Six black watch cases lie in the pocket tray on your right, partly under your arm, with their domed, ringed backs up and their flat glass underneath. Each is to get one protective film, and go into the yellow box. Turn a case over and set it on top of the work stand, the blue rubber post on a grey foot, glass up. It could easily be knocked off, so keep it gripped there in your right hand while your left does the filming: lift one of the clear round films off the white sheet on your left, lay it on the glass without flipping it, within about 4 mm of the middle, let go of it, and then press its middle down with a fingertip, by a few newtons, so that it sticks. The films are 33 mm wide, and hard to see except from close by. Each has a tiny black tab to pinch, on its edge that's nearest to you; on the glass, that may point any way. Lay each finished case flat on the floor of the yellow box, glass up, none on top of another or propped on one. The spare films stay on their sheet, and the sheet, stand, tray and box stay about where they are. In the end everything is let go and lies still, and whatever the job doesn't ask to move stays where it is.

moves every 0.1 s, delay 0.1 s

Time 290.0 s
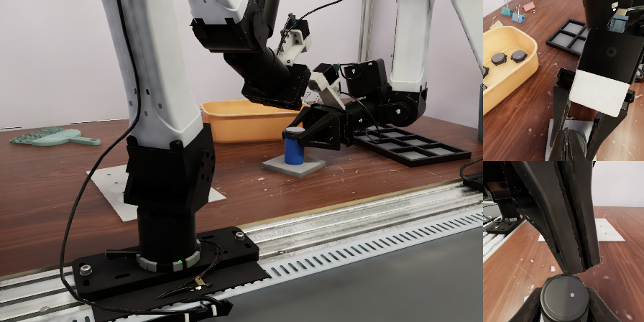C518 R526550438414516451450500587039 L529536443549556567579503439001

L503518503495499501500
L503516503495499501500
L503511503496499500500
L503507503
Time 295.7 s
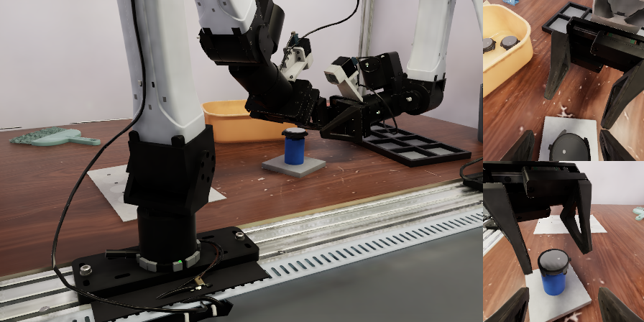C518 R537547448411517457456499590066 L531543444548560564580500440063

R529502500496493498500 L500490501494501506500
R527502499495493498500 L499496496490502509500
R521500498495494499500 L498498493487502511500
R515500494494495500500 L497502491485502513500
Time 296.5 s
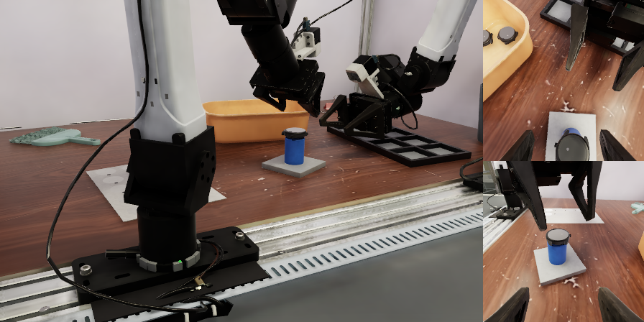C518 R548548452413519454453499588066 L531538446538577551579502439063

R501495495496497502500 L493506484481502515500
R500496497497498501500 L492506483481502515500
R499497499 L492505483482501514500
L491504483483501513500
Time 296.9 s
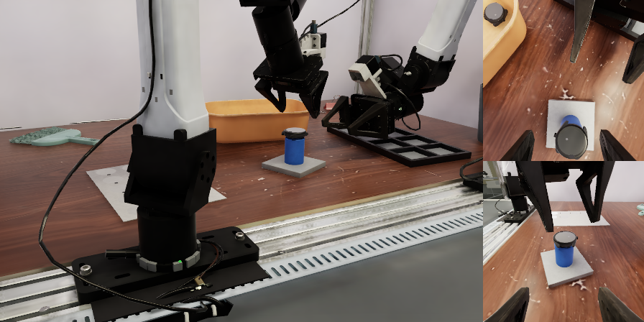C518 R549547450414517451451502587066 L531539445529588538578502437063

L492507484487501510500
L493509486489501508500
L494512487491501506500
L496512491492501505500
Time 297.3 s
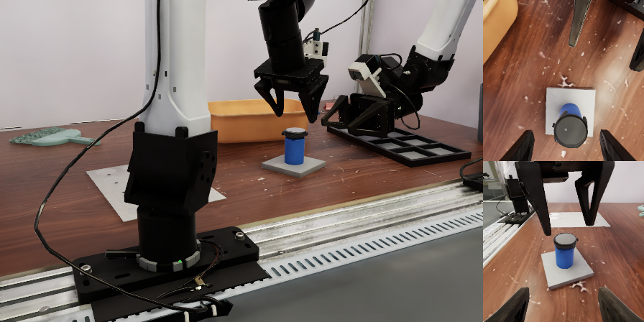C518 R548547450414516451451502587066 L529541442521594528578501437063

L498510493494501504500
L499509494495501503500
L499507495495501503500
L499507495495501503500
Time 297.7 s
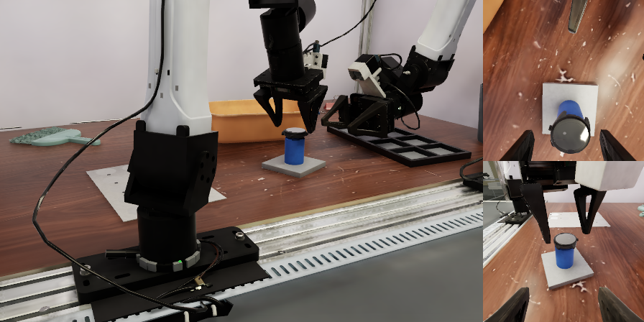C518 R548547450414516451450502587066 L529545441519595524578500437063

L499507495495501503500
L499507495495501502500
L499504495496501502500
L499501496497501502500
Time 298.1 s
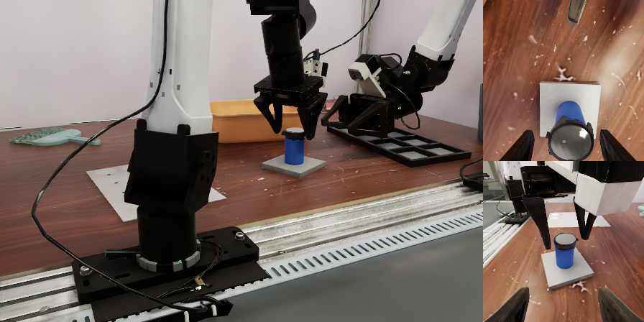C518 R548547450414516451451502587066 L528548441517596521578500437063

L499499496498501502500
L500499496
L500498496
L500499496
L499498497
L499499497
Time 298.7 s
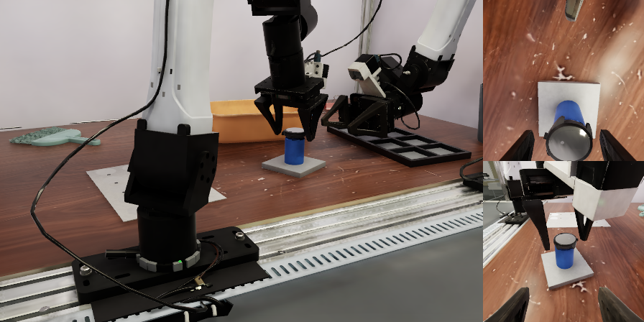C518 R548547450414516451451502587066 L528549441516597520578500437063

L499500498
hold
hold
hold
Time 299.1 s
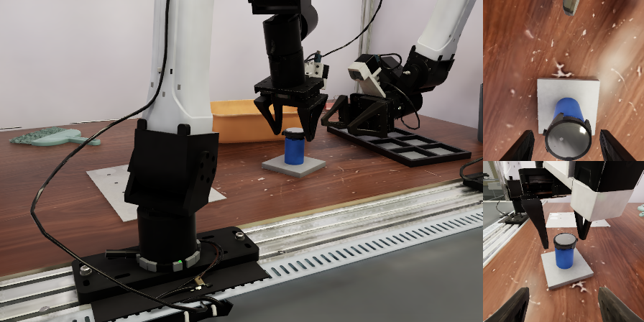C518 R548547450414516451451502587066 L528548440515597518577500437063

hold
L500500501500500499494
L500500500500500499494
L500500500500500499488
L500500501500500500488
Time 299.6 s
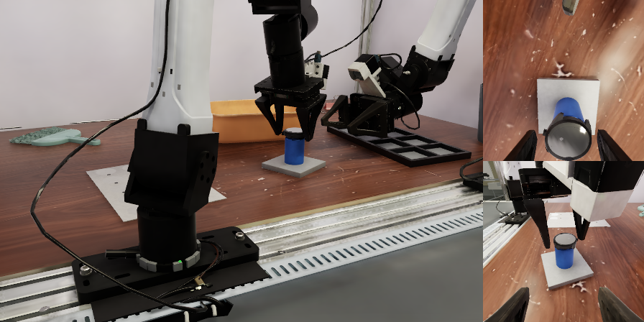C518 R548547451414516451451502587066 L528548440515597518577500436056

L500500501500500500488
L500500501500500500488
L500500500500500500488
L500500500500500500488
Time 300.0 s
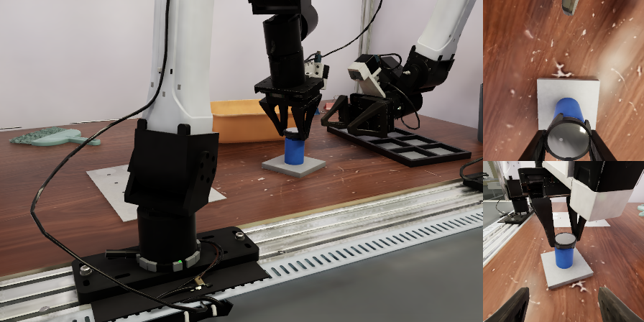C518 R548547451414517451451502587066 L528549440515597518577500436039

L500500500500500500488
L500500500500500500494
L500500500500500500494
L500491501503500499494
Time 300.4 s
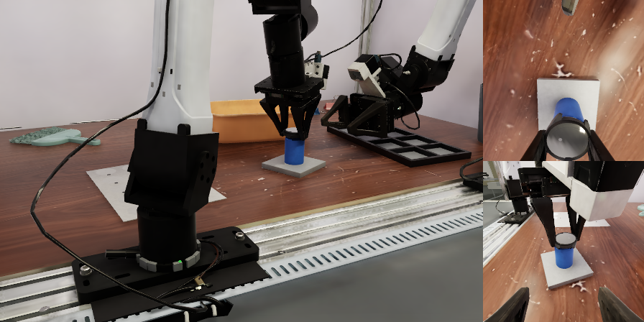C518 R548547451414517451451502587066 L528549440515597518577500436038

L501483502505500497504
L500471509508497495500
L499459517512494493500
L496463531511488493500
L492474541508482494500
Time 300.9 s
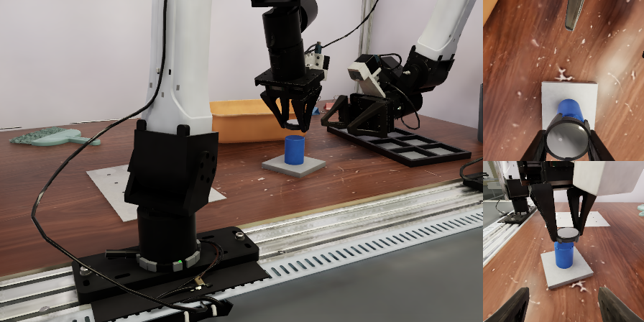C518 R548547451414517451451502587066 L529543442518596523578501437038

L490487540504481496500
L490500539501480497500
L489505539499478497500
L490502537500479497500
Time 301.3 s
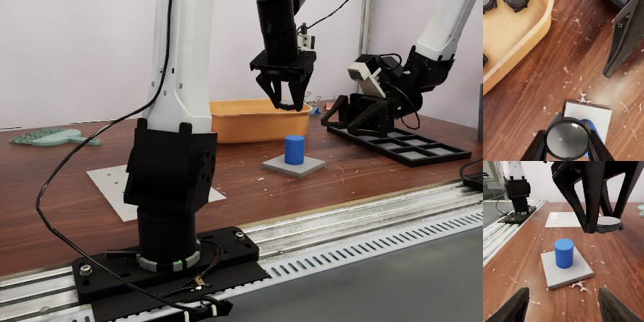C518 R548547451414517451451502587066 L527539455517593531587500450038

L488499541501478497500
L488499541501478497500
L488500538500479498500
L487502538499478498500
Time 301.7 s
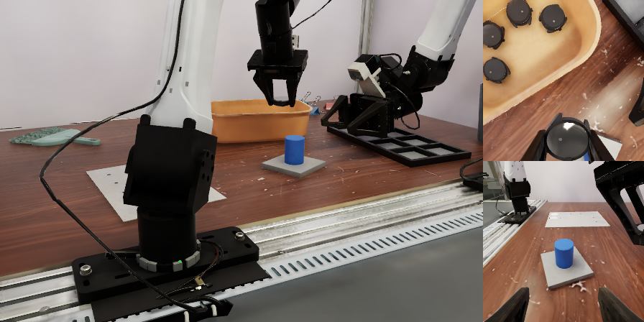C518 R548547451414517451451502587066 L525539469514593535595498468038

L486503537499477498500
L486503534499479498500
L485504532499479498500
L486504529498480498500
